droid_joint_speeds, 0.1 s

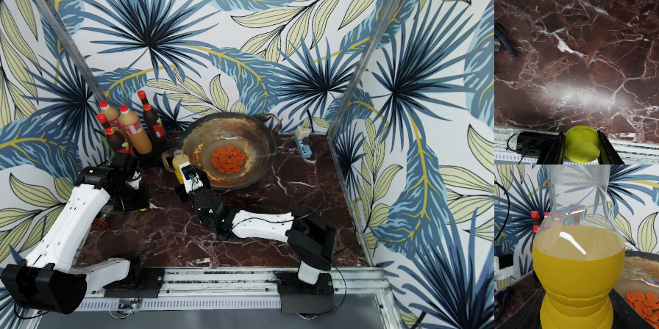R joints 68 98 62 39 35 -2, 276 127 298, 83 55 3, 55 -83 0, 58. L joints -6 66 66 -80 1 -19, 202 281 187, 16 -3 -99, 24 -97 7, 30. Camera -128 -67 902, 59 -2 -81, 2 -100 4

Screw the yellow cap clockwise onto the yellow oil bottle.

[0.11, 0.22, -0.10, 0.33, 0.04, -0.08, 0.81, 0.13, 0.05, 0.23, -0.10, -0.01, -0.05, 1.00]
